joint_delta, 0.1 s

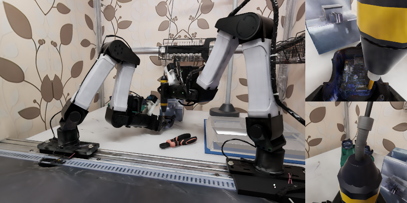R joints 48 101 38 62 5 0, 325 42 187, 73 69 -3, 69 -73 0, 31. L joints -44 125 21 88 -11 -1, 315 54 35, 82 -51 -27, -53 -85 0, 76. Camera -508 -114 287, 96 23 -18, 24 -97 0

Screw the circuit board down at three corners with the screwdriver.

R484444540422485501487 L500500500500500500488
